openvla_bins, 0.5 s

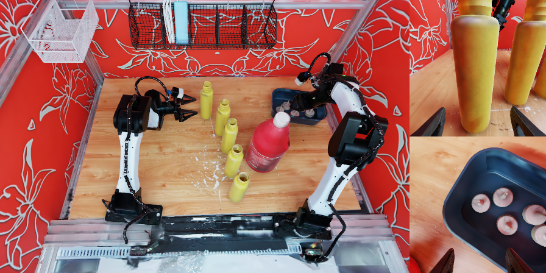R 395 -133 960, -29 12 95, 92 -25 31, 54. L -48 -135 1007, 100 -8 4, 9 85 -52, 75. Camera 871, 1 -51 -86

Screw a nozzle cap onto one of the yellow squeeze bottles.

134 122 148 99 146 133 149 128 128 128 128 128 128 204
